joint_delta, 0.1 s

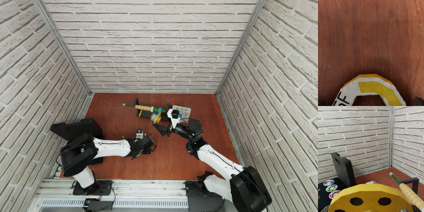R joints 28 65 30 42 -36 7, 267 -54 302, 44 90 9, 90 -43 -5, 76. L joints -57 100 48 -21 -24 -53, 235 63 20, 48 -1 -88, -1 -100 0, 89. Camera -112 -58 881, 63 0 -78, 1 -100 0

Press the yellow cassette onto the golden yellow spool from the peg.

R500500500500500500493 L500500500500500500493
